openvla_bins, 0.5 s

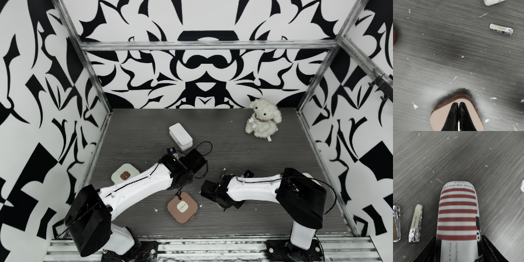R 182 259 885, 43 8 90, 71 59 -39, 51. L -78 194 822, -13 26 96, 96 -22 19, 0. Camera 885, 1 -63 -78

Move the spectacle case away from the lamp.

128 131 132 128 129 127 30 128 128 128 128 128 128 0
